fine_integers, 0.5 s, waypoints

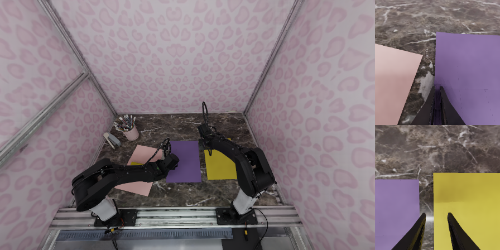R 384 -187 61, 41 -5 -91, 0 -100 5, 37. L 303 62 24, 70 -3 -71, 1 -100 5, 8. Camera -47 -60 802, 64 0 -77, -1 -100 0
38374,-18720,6081,30180,154,6524,3688,30347,6227,2391,28715,372,11745,841

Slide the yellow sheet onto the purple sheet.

38304,-18696,573,30177,239,6397,3712,30347,6227,2391,28715,372,11744,208
